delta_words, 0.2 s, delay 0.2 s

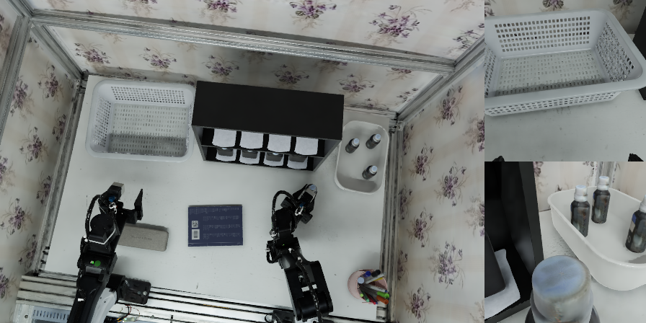R 232 1395 224, 59 21 78, 80 -1 -60, 34. L -328 1286 208, 18 42 89, 98 0 -20, 74. Camera 1481, 1 97 23, 100 -1 0

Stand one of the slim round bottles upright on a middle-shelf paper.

R left 54 up 53 away 13 tipaway 1 ccw 6 close 4 L right 0 close 1
